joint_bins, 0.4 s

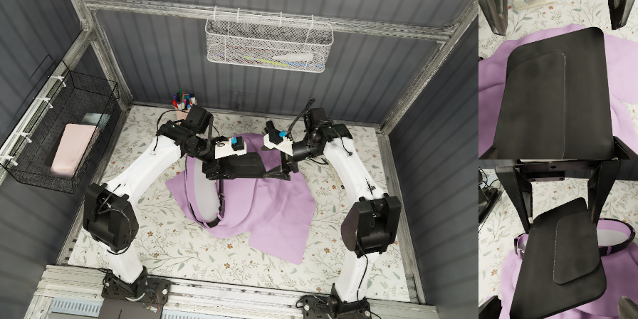R joints 15 113 106 -66 -58 -71, 367 -53 241, -10 86 -50, 99 10 -2, 94. L joints -22 103 94 -55 37 54, 356 54 217, 9 -69 -72, -99 -10 -4, 79. Camera -97 4 971, 53 3 -85, 10 -100 3

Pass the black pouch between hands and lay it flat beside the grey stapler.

129 128 128 129 127 128 255 128 128 128 128 128 128 198
